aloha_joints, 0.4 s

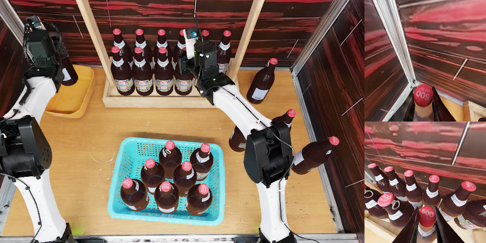R joints 22 129 111 0 3 1, 618 -53 239, 89 32 -32, 34 -94 0, 28. L joints 7 129 110 5 -18 -5, 653 433 248, 87 41 -25, 43 -90 -1, 29. Camera -7 -12 867, 48 -4 -88, -1 -100 3
[0.120, 2.258, 1.914, 0.085, -0.306, -0.092, 0.31, 0.393, 2.255, 1.943, -0.005, 0.048, 0.013, 0.30]

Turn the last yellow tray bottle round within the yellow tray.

[0.132, 2.166, 1.936, 0.009, -0.209, -0.069, 0.00, 0.393, 2.255, 1.943, -0.004, 0.048, 0.013, 0.00]
